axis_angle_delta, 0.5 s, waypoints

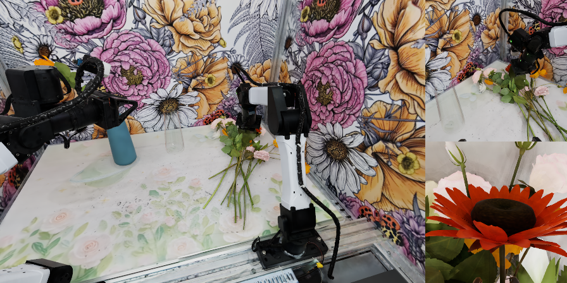R 503 -363 101, 40 -25 -88, -53 -85 0, 20. L 269 91 393, 63 -76 -16, -77 -64 1, 46. Camera -284 7 633, 80 -20 -57, -25 -97 0

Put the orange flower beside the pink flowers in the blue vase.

right position: 0.7 -0.6 -2.4; rotation: 0.06 1.00 -0.02 0.4; gripper: 2.2
left rotation: 0.08 -0.04 1.00 0.2; gripper: 4.5
